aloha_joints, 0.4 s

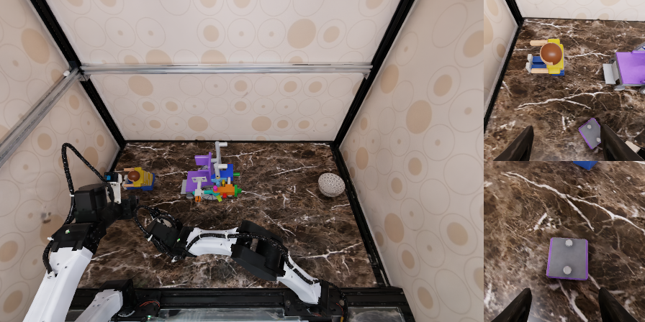R joints 73 130 94 -13 21 23, 232 224 53, 53 47 -71, 66 -75 -1, 68. L joints 3 49 46 -38 0 0, 275 325 212, 76 5 -65, 6 -100 0, 67. Camera -109 -58 888, 64 -1 -77, 0 -100 1
[0.056, 0.851, 0.797, -0.661, 0.003, 0.006, 0.70, 1.267, 2.277, 1.641, -0.224, 0.374, 0.409, 0.72]

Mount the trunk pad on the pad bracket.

[0.056, 0.862, 0.798, -0.660, 0.006, 0.008, 0.70, 1.259, 2.292, 1.650, -0.226, 0.376, 0.402, 0.72]
